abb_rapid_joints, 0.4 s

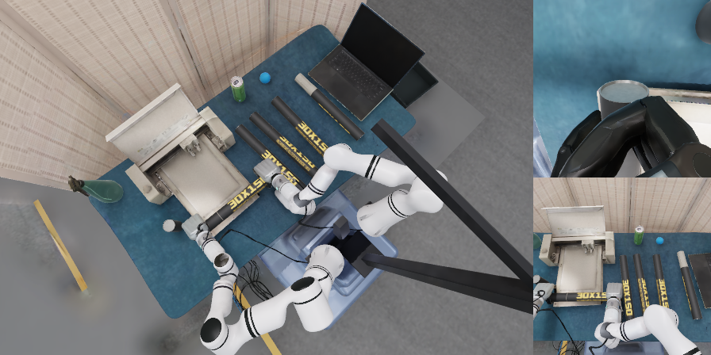R joints 100 -114 27 -75 31 82 -53, 372 60 67, -13 47 -88, 99 -2 -16, 48, tips -27 92 121, -37 132 138, -36 83 85, -46 84 66, -63 80 59. L joints -19 -70 -38 -101 5 36 90, 375 373 72, -21 -15 -97, 98 -1 -21, 47, tips 7 91 121, 21 131 144, 23 80 81, 36 84 68, 53 80 60. Camera 188 199 1258, 15 -13 -98, -65 -76 0
T_ROB_R: MoveAbsJ [100.3,-114.1,27.4,-75.3,30.9,82.4,-53.0], vmax, fine, tool0;
T_ROB_R: g_MoveTo 48.0;
T_ROB_R: Set_thumb [-26.8,91.9,121.3];
T_ROB_R: Set_index [-37.4,131.9,138.4];
T_ROB_R: Set_middle [-36.4,83.4,84.8];
T_ROB_R: Set_ring [-46.3,84.3,66.0];
T_ROB_R: Set_little [-63.0,80.1,58.7];
T_ROB_L: MoveAbsJ [-18.6,-70.0,-37.7,-100.8,4.7,35.9,89.7], vmax, fine, tool0;
T_ROB_L: g_MoveTo 47.0;
T_ROB_L: Set_thumb [6.9,91.1,120.8];
T_ROB_L: Set_index [21.2,130.7,143.8];
T_ROB_L: Set_middle [22.7,80.0,81.0];
T_ROB_L: Set_ring [35.7,83.7,67.6];
T_ROB_L: Set_little [52.9,80.2,60.4];

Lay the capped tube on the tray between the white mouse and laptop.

T_ROB_R: MoveAbsJ [101.8,-113.3,25.8,-75.4,32.6,81.2,-51.4], vmax, fine, tool0;
T_ROB_R: g_MoveTo 23.5;
T_ROB_R: Set_thumb [-27.0,91.3,121.9];
T_ROB_R: Set_index [-37.4,131.5,138.4];
T_ROB_R: Set_middle [-36.3,83.4,84.6];
T_ROB_L: MoveAbsJ [-19.2,-70.5,-37.6,-101.6,4.2,36.6,89.6], vmax, fine, tool0;
T_ROB_L: g_MoveTo 23.5;
T_ROB_L: Set_thumb [7.0,90.7,121.3];
T_ROB_L: Set_index [21.2,129.9,143.7];
